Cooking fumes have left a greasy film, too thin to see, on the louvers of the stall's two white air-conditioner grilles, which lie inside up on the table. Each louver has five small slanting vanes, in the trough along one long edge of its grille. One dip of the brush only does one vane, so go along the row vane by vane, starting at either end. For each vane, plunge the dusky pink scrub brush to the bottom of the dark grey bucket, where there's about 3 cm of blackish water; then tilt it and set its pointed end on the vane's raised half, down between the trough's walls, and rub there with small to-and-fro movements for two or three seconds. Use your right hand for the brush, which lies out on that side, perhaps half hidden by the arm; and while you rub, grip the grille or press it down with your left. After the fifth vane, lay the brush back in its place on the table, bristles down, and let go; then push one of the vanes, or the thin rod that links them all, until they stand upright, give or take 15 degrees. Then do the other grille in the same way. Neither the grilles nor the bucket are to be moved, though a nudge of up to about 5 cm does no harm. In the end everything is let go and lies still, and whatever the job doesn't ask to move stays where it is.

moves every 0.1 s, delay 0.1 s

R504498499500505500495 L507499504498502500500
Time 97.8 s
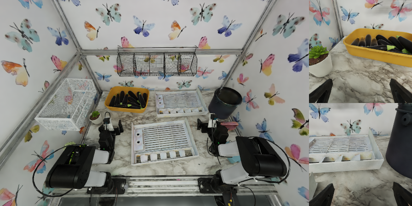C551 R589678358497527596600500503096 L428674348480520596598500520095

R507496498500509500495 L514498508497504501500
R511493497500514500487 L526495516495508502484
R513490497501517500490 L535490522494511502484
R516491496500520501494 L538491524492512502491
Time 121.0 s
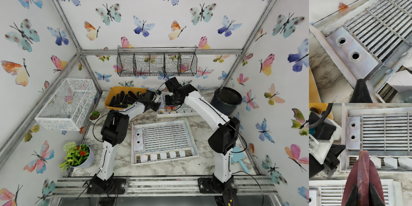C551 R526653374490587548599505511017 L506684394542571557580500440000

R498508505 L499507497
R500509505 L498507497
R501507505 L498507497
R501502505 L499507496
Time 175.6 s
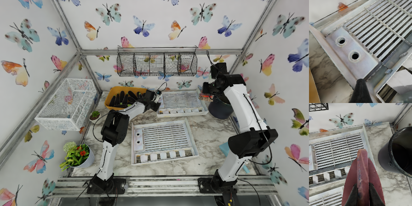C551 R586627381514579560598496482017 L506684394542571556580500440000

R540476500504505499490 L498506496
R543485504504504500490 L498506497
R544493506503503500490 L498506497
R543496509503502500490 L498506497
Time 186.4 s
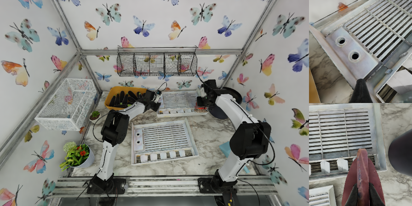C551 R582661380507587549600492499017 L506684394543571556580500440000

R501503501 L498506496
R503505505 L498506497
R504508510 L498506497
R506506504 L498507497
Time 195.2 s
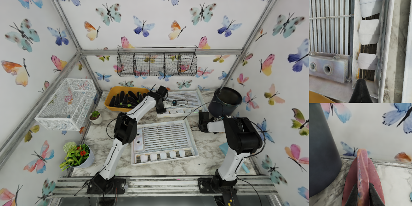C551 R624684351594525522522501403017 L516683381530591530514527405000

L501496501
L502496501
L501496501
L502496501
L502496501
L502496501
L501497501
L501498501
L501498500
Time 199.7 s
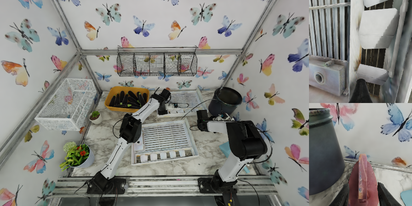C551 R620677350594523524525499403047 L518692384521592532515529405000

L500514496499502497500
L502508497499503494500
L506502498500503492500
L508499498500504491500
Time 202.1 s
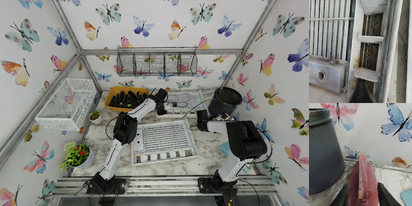C551 R620677350594523524525500403047 L519687380536589529514526404000

L492473499
L491473498
L491473499
L492475499
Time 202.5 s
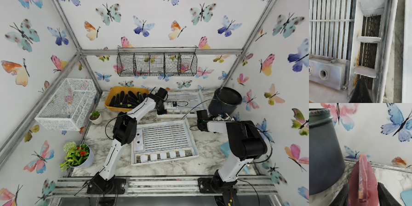C551 R620677350594523524525500403047 L519684380536589529514526404000

L492478500
L492480500
L493480501
L493480501
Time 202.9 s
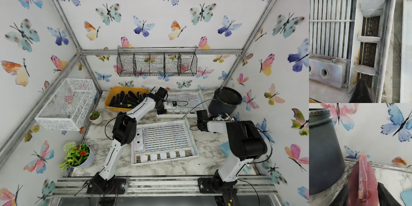C551 R620677350594523524525500403047 L519684379536589529514526404000

L493480501
L494482501
L496487501
L498496500
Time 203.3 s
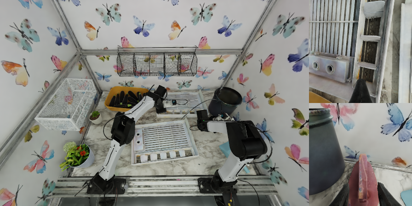C551 R620677350594523524525500403047 L517678380537588531514528405000

L499503500
L499506499
L499505500
L500505501
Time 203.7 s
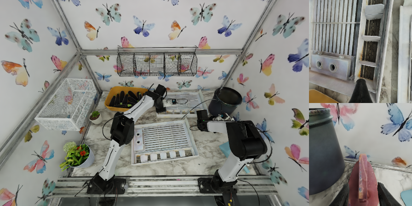C551 R620677350594523524525499403047 L517677380536588531514528405000

L500505501
L500505501
L500504501
L500504501
L500504501
L500505500
L500505500
L500505499
R504507501500501500500 L495503493499498498500
R508513501500502500500 L491501487499497497500
R512517502500503500500 L482495477499494495500
R514517502500504500500 L479475475502490491500
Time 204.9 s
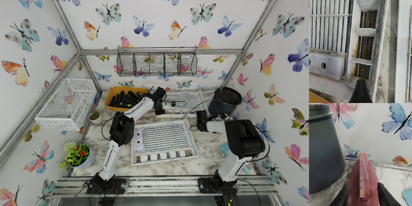C551 R621680351594523523524499403047 L513685374533591526515522404000

R515516501500504500500 L479460476505488488500
R510510501 L478461472504487487500
R506503502 L479469472504487487500
R503498502 L479476471503488488500
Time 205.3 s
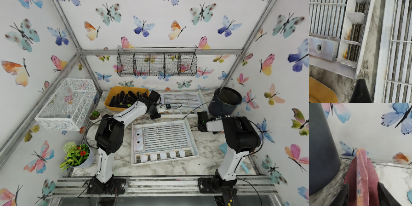C551 R624685351595524520521499402047 L506678365535588531526523406000

R503498501 L478479472502487487500
R503499500 L479479472503487487500
R503499500 L478480471502487487500
R502499500 L478482470502488487500
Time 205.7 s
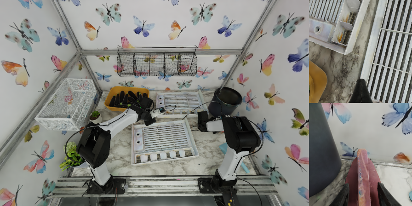C551 R624684351595523520521500402047 L497675354537586535539520410000

L478485470502488487500
L477488469502487487500
L478490468501487487500
L478491469501488487500
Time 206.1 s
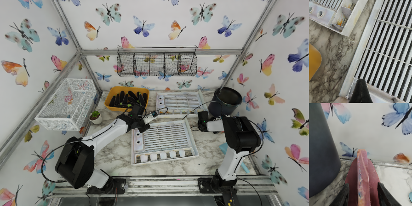C551 R624684351595523520521499402047 L488673342539583540551517416000

L478492469501488488500
L477493468501488488500
L477495467501488488500
L476496467500488488500
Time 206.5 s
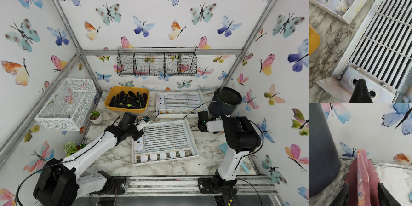C551 R624684351595523520521499402047 L479672331540579545562513423000

L485497478500491491500
L487498479499492492500
L487502478498493493500
L484505474497493493500
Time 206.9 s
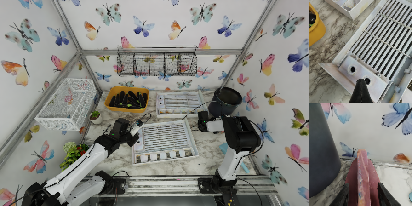C551 R624684351595523520521499402047 L474671324542575551570509430000

L486504476497494494500
L489504480497495494500
L492505483497496495500
L494506486497497496500
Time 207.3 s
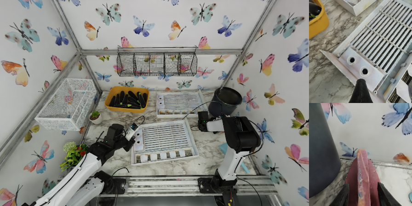C551 R624684351595523520521499402047 L469670318541573554576505435000

L496506487497498497500
L496506488497498497500
L495506488497498497500
L494505488498498496500
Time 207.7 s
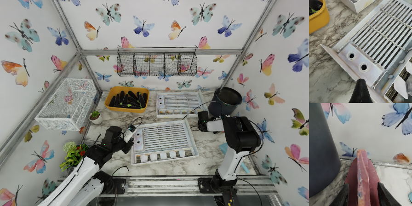C551 R624684351595524520521499402047 L467671316541573554577504437000

L495505488498499496500
L498505490498499497500
L501505492498500498500
L502505494
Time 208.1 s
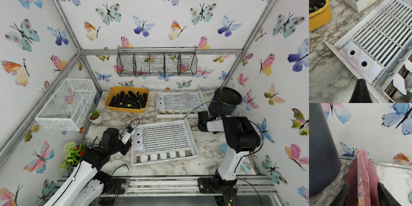C551 R624684351595524520521499402047 L465670314541572555579502438000

L501505495
L501504496
L501504496
L501503496
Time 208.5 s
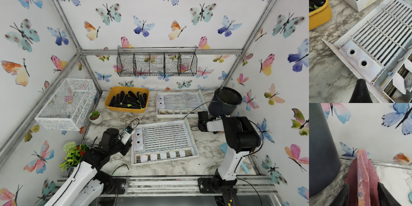C551 R624684351595524520521499402047 L465671314541573555579502439000

L501502498
hold
hold
hold
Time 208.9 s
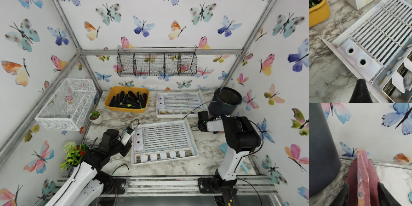C551 R624684351595524520521499402047 L465672313542573554579501438000

hold
hold
hold
R500500500500500500460
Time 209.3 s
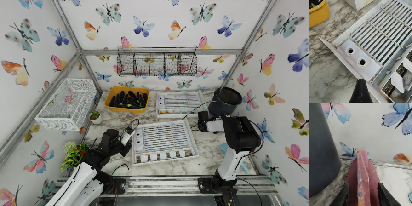C551 R624684351595524520521499402047 L466672313542573554579500438000

R500500500500500500460
R500500500500500500473
R500500500500500500485
R500500500500500500485
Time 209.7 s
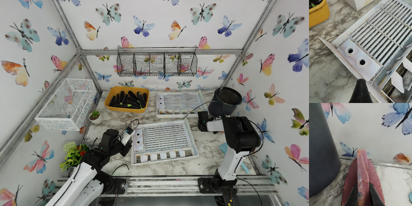C551 R624684351595524520521499402017 L466672313542573554579500438000

R500500500500500500485
R500492500 L501507501
R500484500 L502515501
R500469499500499500490 L502522501500499500500
R500456499500498500490 L502522503
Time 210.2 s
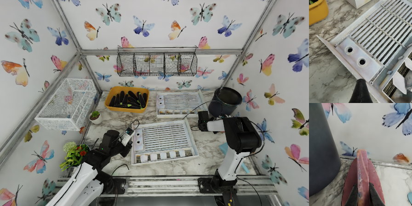C551 R624684351594526521522497403017 L466675313542573554579500438000

R501450500 L502516505
R501447500501497498490 L501511507503498500500
R500448499499495499490 L501507507503498500500
R500448497497494500490 L500507506503498500500
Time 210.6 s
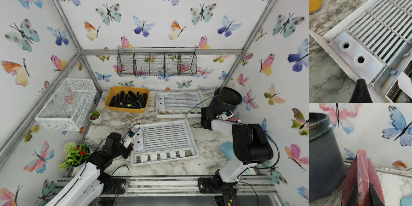C551 R623669351592529526527499404017 L466682312543573553578499438000

R501457497497495499490 L500505505503498500500
R501457499497495499490 L499505504
R500456499497494500490 L498507503
R499449499498493501490 L497510502
